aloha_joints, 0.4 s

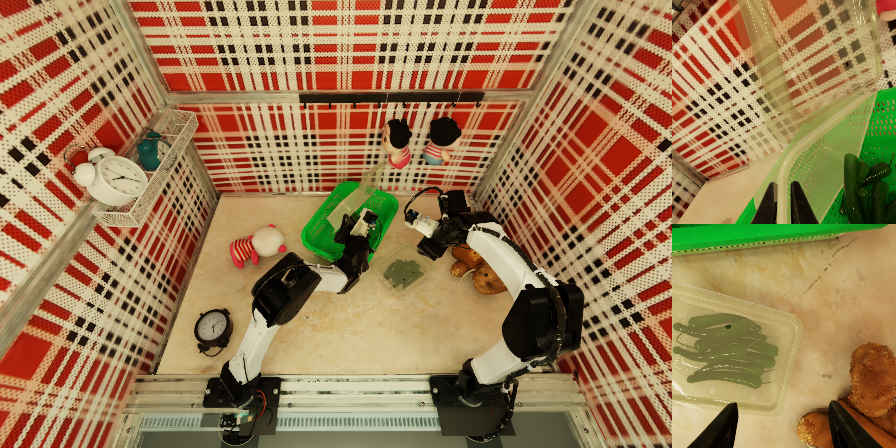R joints 8 93 79 -52 -5 -44, 381 -234 160, 38 16 -91, 75 -63 21, 65. L joints -47 128 73 58 -56 35, 478 13 176, 99 16 3, 15 -83 -54, 11. Camera -112 50 871, 63 0 -78, 0 -100 -1
[-0.814, 2.228, 1.276, 1.011, -0.976, 0.619, 0.12, 0.136, 1.624, 1.372, -0.905, -0.093, -0.759, 0.68]

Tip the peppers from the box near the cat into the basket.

[-0.816, 2.249, 1.233, 1.139, -0.902, 0.756, 0.10, 0.136, 1.624, 1.372, -0.905, -0.093, -0.759, 0.68]
